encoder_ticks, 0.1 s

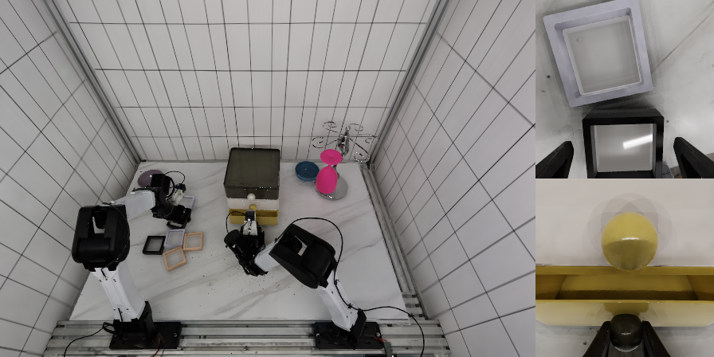R joints 55 124 57 30 52 31, 370 -2 38, 93 -4 -38, -5 -100 0, 30. L joints 2 112 72 -34 3 17, 409 302 31, 27 -8 -96, -28 -96 0, 91. Camera -127 -62 902, 65 0 -76, 0 -100 0
2673,3458,2693,2388,2637,2406,30,2068,3321,2863,1660,2086,2237,91

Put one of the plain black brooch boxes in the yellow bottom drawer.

2718,3403,2672,2187,2642,2551,14,2068,3348,2857,1686,2085,2237,92
